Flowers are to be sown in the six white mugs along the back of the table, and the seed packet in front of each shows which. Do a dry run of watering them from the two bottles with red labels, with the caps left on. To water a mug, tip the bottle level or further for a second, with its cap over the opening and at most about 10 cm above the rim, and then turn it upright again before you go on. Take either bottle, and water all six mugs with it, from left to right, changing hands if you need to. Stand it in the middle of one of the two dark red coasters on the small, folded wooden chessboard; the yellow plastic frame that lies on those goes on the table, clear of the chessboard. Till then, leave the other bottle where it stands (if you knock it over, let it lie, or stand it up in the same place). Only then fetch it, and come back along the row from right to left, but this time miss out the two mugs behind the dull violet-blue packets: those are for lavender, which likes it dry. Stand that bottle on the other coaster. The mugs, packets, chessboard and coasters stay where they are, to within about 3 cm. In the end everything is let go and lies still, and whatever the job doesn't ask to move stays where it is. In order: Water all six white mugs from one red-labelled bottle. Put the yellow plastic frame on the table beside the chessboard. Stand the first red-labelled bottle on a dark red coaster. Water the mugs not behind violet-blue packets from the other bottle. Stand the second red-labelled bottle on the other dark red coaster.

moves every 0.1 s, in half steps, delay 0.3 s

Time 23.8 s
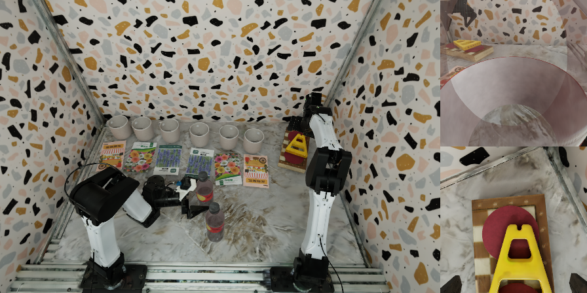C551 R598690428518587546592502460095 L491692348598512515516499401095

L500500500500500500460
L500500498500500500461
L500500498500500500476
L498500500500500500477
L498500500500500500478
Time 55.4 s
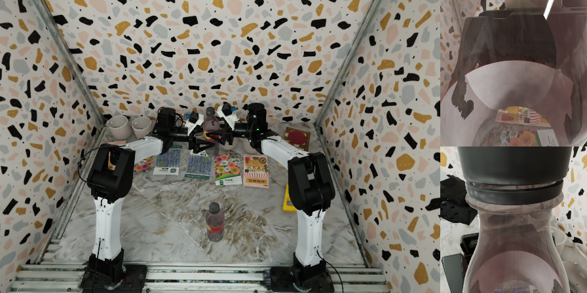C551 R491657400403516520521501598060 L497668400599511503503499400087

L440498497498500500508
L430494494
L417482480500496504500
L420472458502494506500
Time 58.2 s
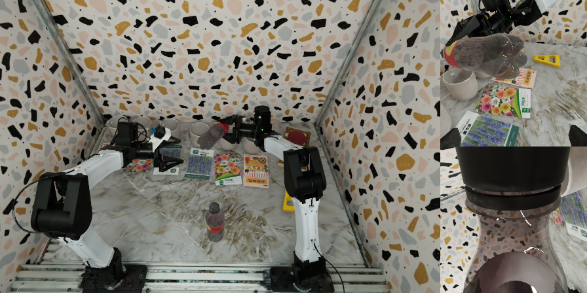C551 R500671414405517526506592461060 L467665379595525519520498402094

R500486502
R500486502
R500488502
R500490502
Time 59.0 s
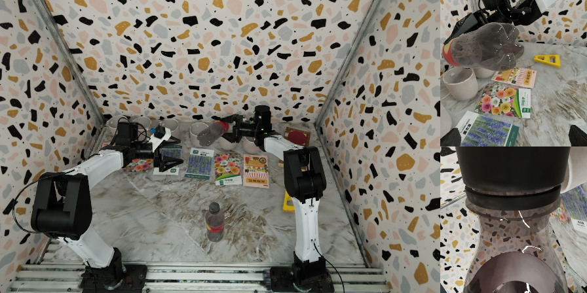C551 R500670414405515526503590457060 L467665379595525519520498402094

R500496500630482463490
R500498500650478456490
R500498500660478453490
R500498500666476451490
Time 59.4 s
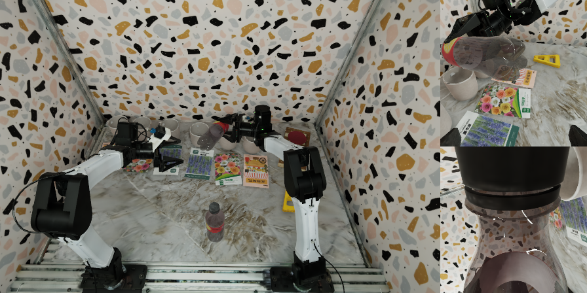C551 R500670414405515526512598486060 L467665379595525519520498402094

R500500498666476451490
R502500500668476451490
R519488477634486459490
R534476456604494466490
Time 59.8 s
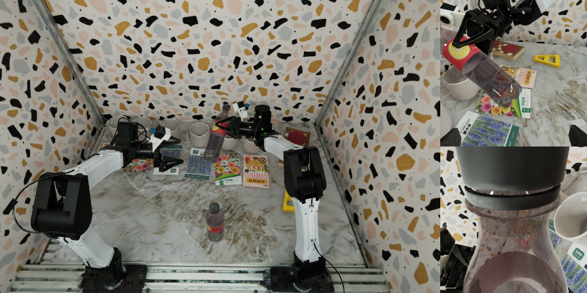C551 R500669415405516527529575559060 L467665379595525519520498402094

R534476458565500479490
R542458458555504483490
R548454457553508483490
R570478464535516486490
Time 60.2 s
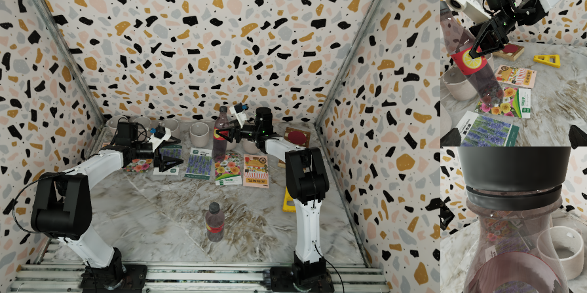C551 R502669410405517528532529590060 L467665379595525519520498402094

R583492482520522491490
R568500500508520496490
R557518515492520500490
R543526520480516505490
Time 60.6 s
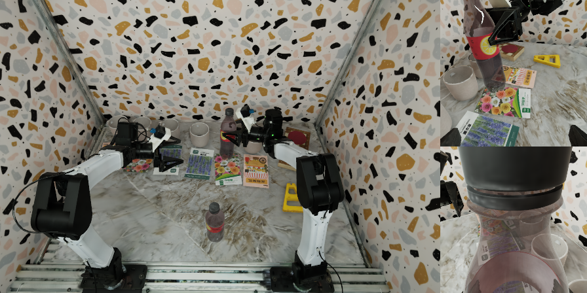C551 R511662404408515535536507593060 L467665379595525519520498402094

R537530520474516509490
R527532515476512507490
R527538517474512507490
R525544517474510507490
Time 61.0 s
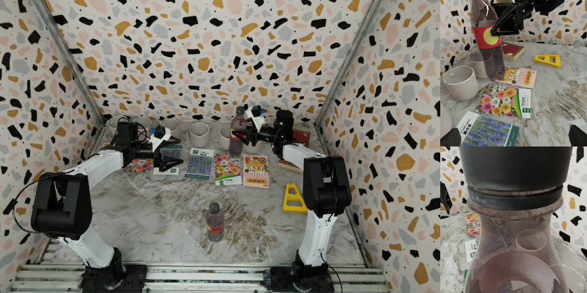C551 R518661407410514542543509590060 L467665379595525519520498402094

R523548519474510507490
R523546519476510505490
R521540517478510505490
R519534515480510505490
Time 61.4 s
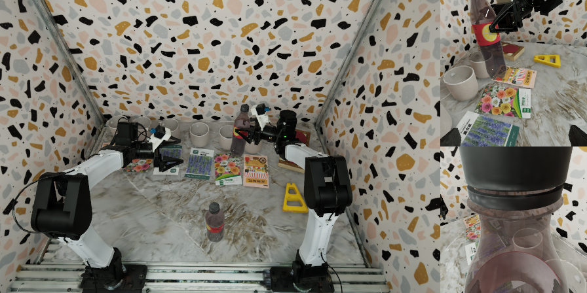C551 R522663409411514544546517587060 L467665379595525519520498402094

R521532517480510505490
R519532515482508505490
R515530513443514525490
R511526511404518547490
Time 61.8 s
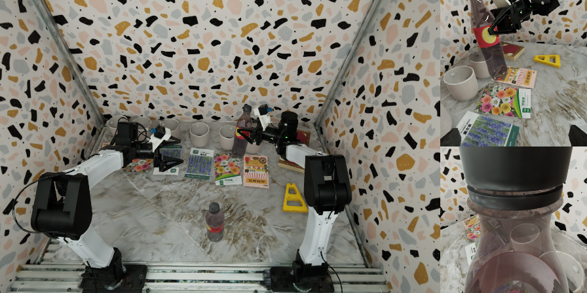C551 R524665410412514545548523585060 L467665379595525519520498402094

R507522510371522565490
R507522510356526574490
R506522508348526578490
R506522508344526580490
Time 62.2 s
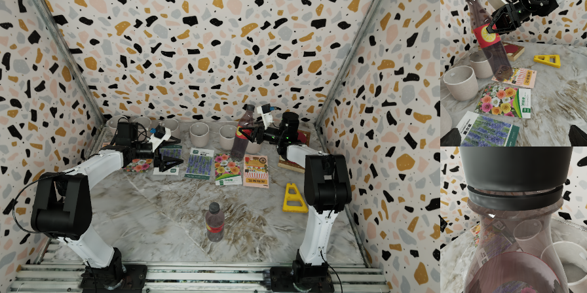C551 R525666411412514546545556569060 L467665379595525519520498402094

R506522508342526581490
R506524508340526581490
R506522508383520558490
R506524508424514536490
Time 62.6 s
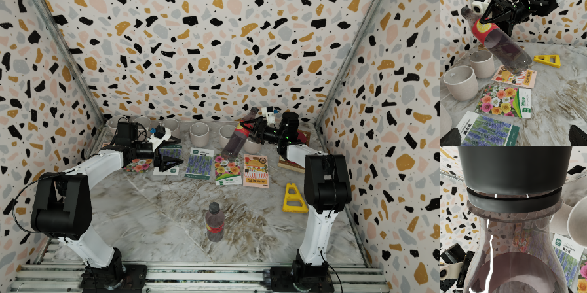C551 R525666411412514545520598509060 L467665379595525519520498402094

R506524508457510518490
R506524508474508509490
R506524508482506505490
R506522506490504501490
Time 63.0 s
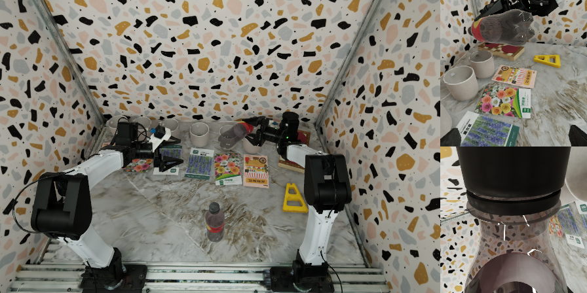C551 R525666411412513545496594465060 L467665379595525519520498402094

R506516504
R504508502
R502504500
hold
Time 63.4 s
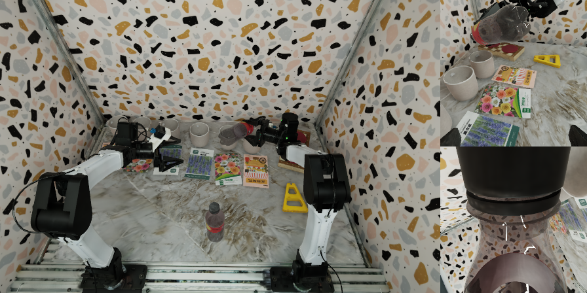C551 R525669412412515546493590458060 L467665379595525519520498402094

hold
hold
hold
hold
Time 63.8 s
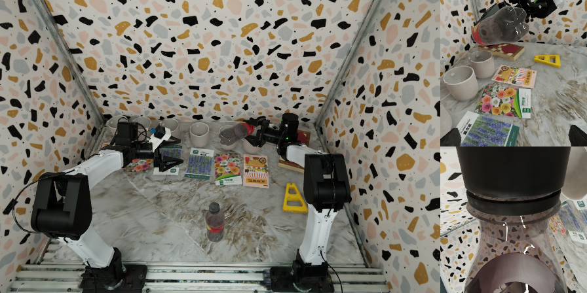C551 R526669412413515546493590457060 L467665379595525519520498402094

hold
R500498500541494478490
R500498500584486455490
R500498500617482438490
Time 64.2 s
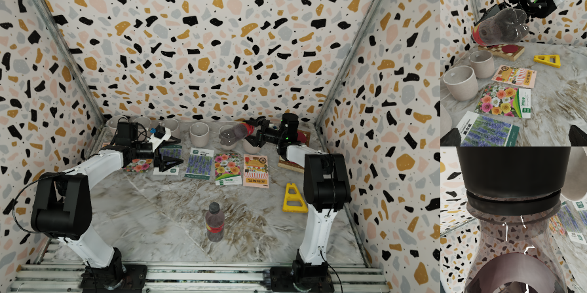C551 R526669412413515546494591458060 L467665379595525519520498402094

R500498500634478427490
R500498500644476422490
R500498500650476420490
R500498500652476418490
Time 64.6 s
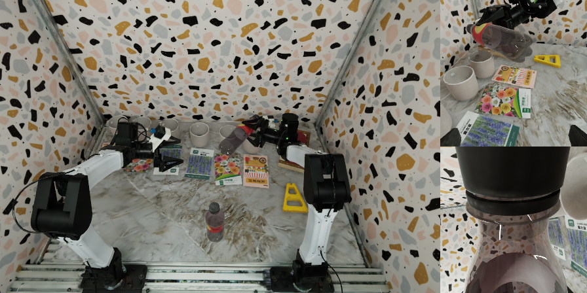C551 R526669412413516546519598501060 L467665379595525519520498402094

R500498500652476418490
R521472475622488429490
R541446452593500443490
R563424435568510456490
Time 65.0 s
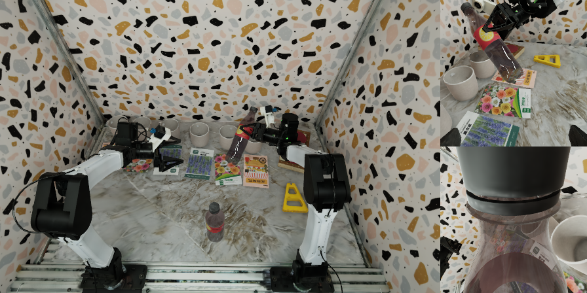C551 R526669412413516547547560565060 L467665379595525519520498402094

R573396434560514461490
R578412466541520472490
R580450492519524483490
R583486512500528492490
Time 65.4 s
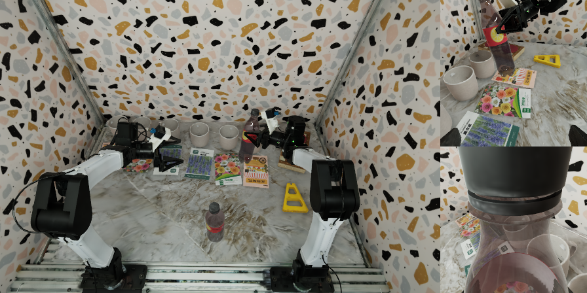C551 R534661405419518555558516580060 L467665379595525519520498402094

R561504513492522498490
R557496519494520500490
R560486529500522500490
R570482538500524500490
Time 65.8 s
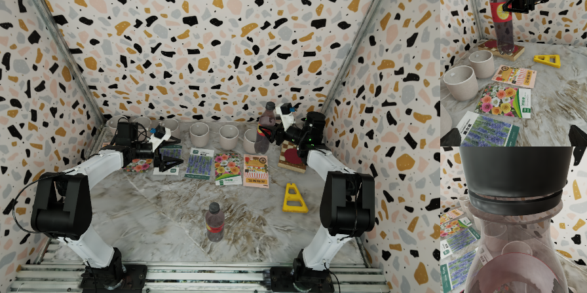C551 R548655406428518567569505572060 L467665379595525519520498402094

R560486535500522500490
R560498539498522502490
R560504543498522502490
R569504552498526502490
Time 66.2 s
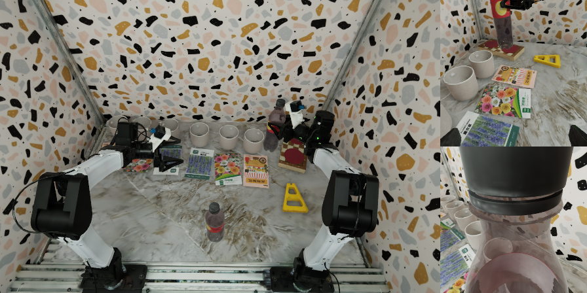C551 R558652410437518575577503564060 L467665379595525519520498402094

R558498543498522504490
R558494543500522504490
R561494547502522504490
R571496556504526504490
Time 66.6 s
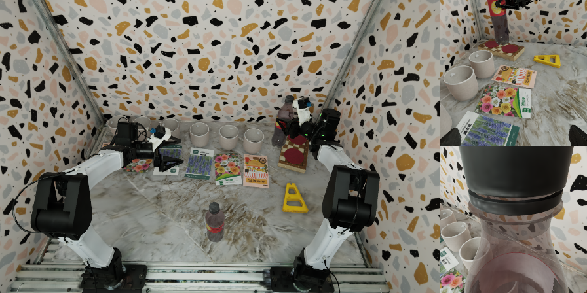C551 R566654416444520581582503557060 L467665379595525519520498402094

R558498545502522504490
R558498545504524502490
R561492549506524502490
R571490556508528502490
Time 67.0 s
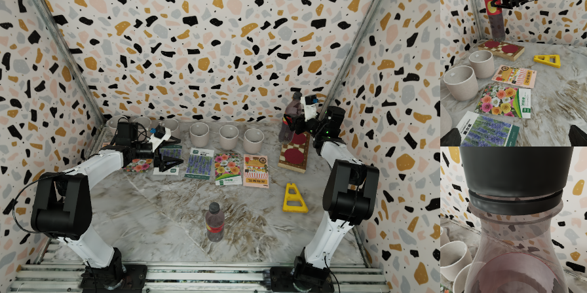C551 R577657424455521587589503546060 L467665379595525519520498402094

R560490545508522502490
R564492543506524502490
R565490547508524502490
R567488551508526502490
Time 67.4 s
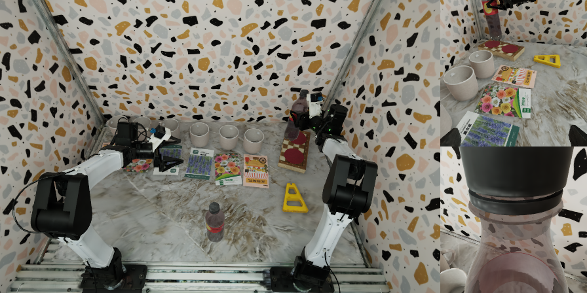C551 R586658431465520591594502535060 L467665379595525519520498402094

R560492543508524504490
R544506528506518504490
R527512519506512504490
R517514513508508504490
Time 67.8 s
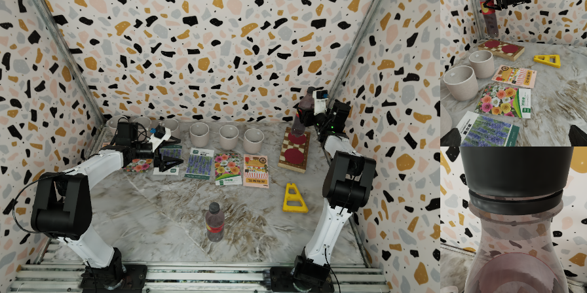C551 R595659437475520595597500526060 L467665379595525519520498402094

R513510511508506504490
R510510507508506504490
R508512506506504504490
R508516504504504504490
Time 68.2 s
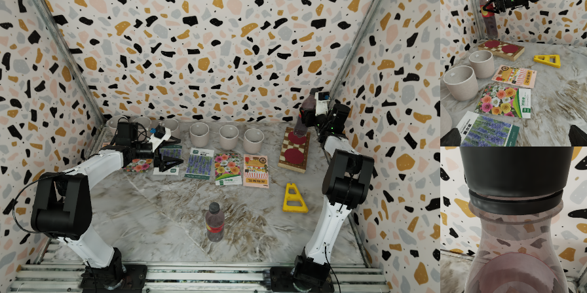C551 R598663440479519596598500522060 L467665379595525519520498402094

R508522504502504504490
R508526502502504504490
R508522502502504504490
R506516500502504504490
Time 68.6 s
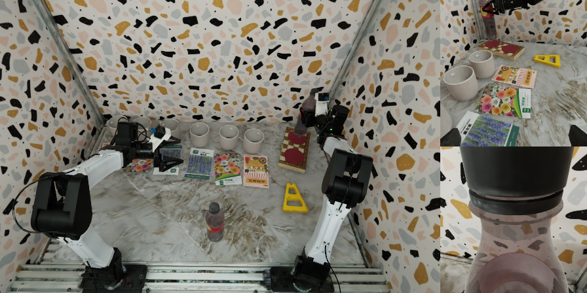C551 R598664440480518596598499521060 L467665379595525519520498402094

R506508500502504504490
R504504500
R504504500
R502504500
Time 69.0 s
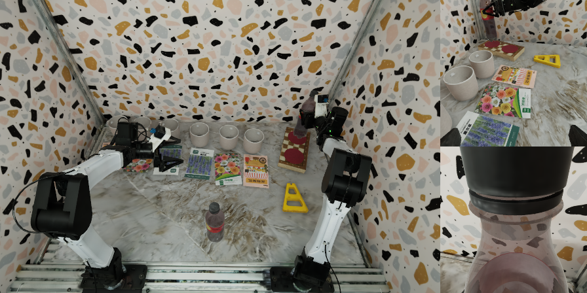C551 R599666441480518596598499520060 L467665379595525519520498402094

R502506498
R502506500
hold
hold
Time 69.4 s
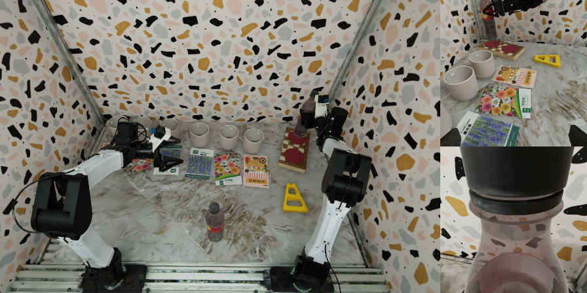C551 R599666440481517597598500519060 L467665379595525519520498402094

hold
hold
hold
R500510498
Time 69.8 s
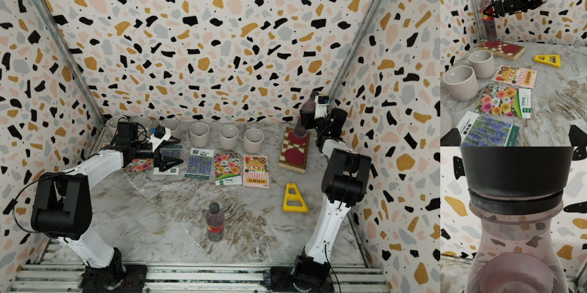C551 R599667441481517597598501519060 L467665379595525519520498402094

R500522498
R500530498
R500534498
R500526500
R500514500
R500508500
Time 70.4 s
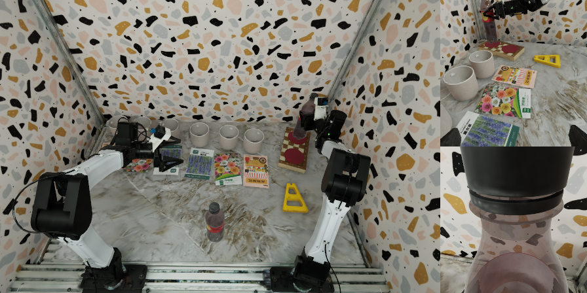C551 R599671440482517597598501519060 L467665379595525519520498402094

R500506498
R500506498500498500536
R500506498498498500536
R498508498498498500526
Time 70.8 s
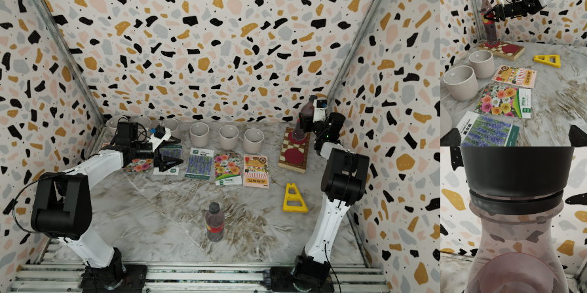C551 R600672440482516597598501519060 L467665379595525519520498402094

R498514498
R496512498
R496512498
R501506476 L509512474500504498500
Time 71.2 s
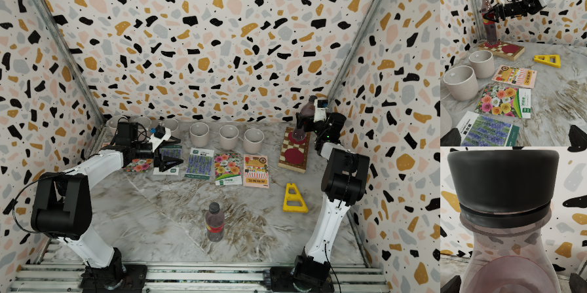C551 R600671440482515597598500518094 L467665379595525519520498402094

R505498452 L519524449500508498500
R507488450 L519528443500508496500
R503444442508496498500 L526522427502512496500
R493412438514494493500 L530512422506514494500
R482410431516490493500 L533514412506516492500
R472420431514486493500 L533518408504518492500
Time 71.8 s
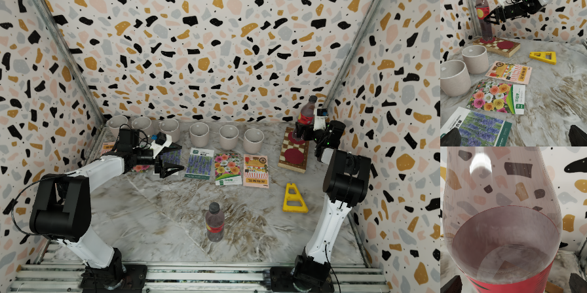C551 R602681433483523596598505517094 L468671373595525517519496402094

R464436430512484493500 L531520408504518492500
R458452430510482493500 L529518410506516492500
R454454430508480494500 L527518408506516492500
R454452434510480493500 L527518408506518492500
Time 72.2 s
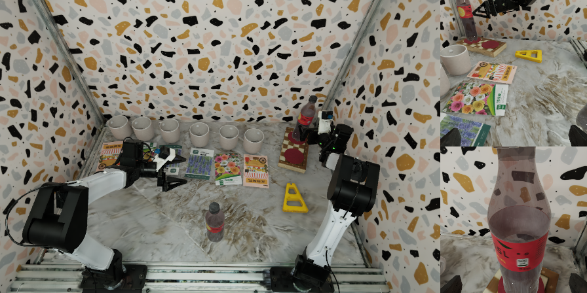C551 R600675422480522595598505520094 L473676360597523510512496401094

R457450436510480493500 L525516413506518492500
R468454456510484493500 L523518411506518492500
R479458475510490493500 L521518409504518492500
R489466491510494493500 L519516413504516492500
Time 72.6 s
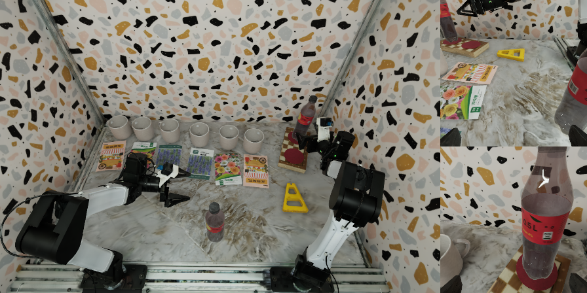C551 R594674411472523593596505527094 L477680347598521503504496400094

R492472492508496496500 L515506435504512494500
R492468494508496496500 L511502445506510494500
R492466494508496496500 L510502453506510494500
R494468494508496496500 L507508450504510496500
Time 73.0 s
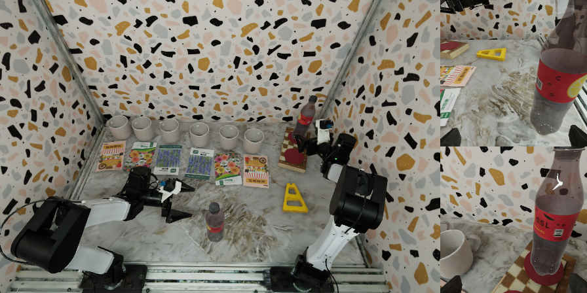C551 R592673409470522593595504530094 L480685335598519495496496400094

R496476496506496498500 L506508454502508498500
R498490498 L504506460500506498500
L504504466
L504506470500504498500
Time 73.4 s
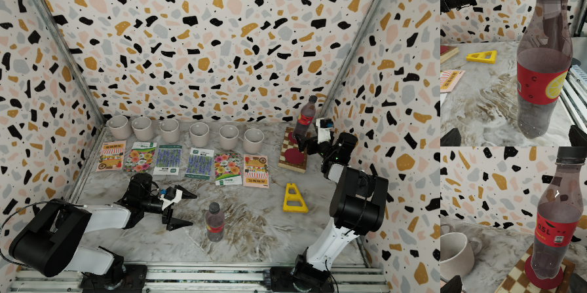C551 R591669408469520593595501532094 L481686329598517492492498400094

L503506472
L503508474502504500500
L503510474
L501508478
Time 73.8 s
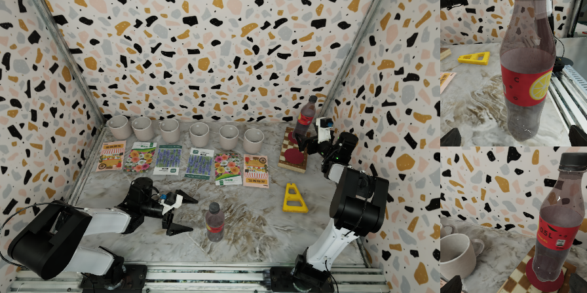C551 R591668408468519593595501532094 L482686326598516489489498401094

L499508484
L499506488
L499504488
L499506488
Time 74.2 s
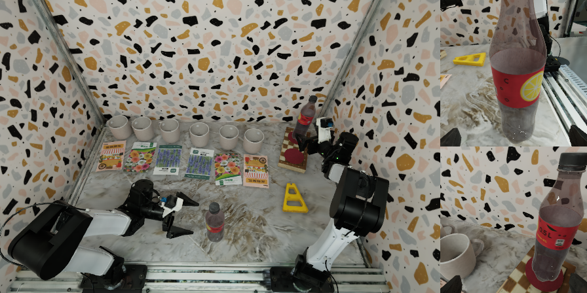C551 R591668408468519593595501532094 L482687324598516487487499401094

L499506488
L498504492
L500502496
hold
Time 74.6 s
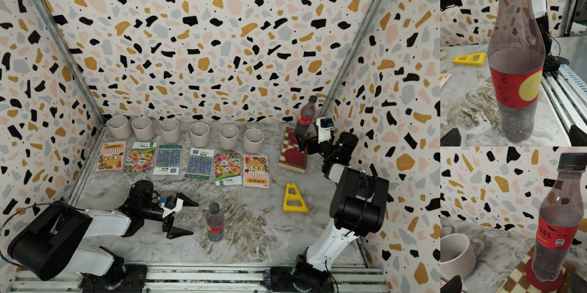C551 R591668408468519593595501532094 L482687323598516487488499401094

hold
hold
hold
hold
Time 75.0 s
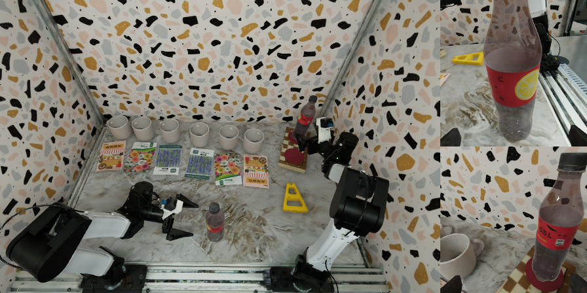C551 R591668408468519593595501532094 L482687322598516488488499401094

L516506497
L534510494498500498500
L554518495498500496500
L558518501498496494500
L551506509504494492500
L545492514507492490500
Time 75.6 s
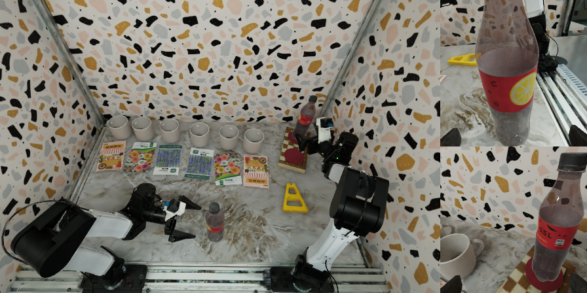C551 R591668408468519593595501532094 L487690320597517485485497401094

L541488516509492489500
L539490516507494490500
L535492518506494492500
L529494518504494494500
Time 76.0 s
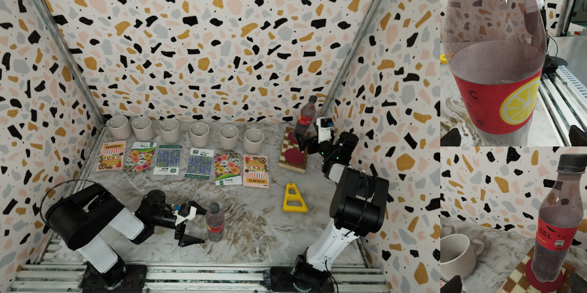C551 R591668408468519593595501532094 L493693318598515485485496401094

L527494515504494494500
L525498513504496496500
L525500511504496496500
L523500511
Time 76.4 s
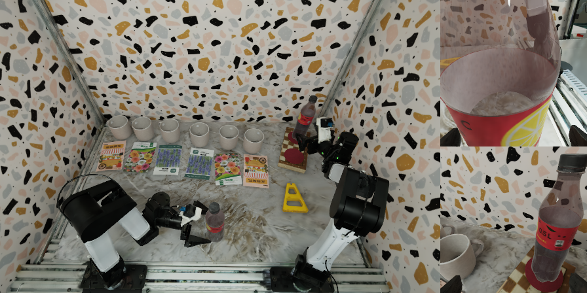C551 R591668408468519593595501532094 L497692319598513486486497401094

L517500511
L511498513
L509498514
L509498512
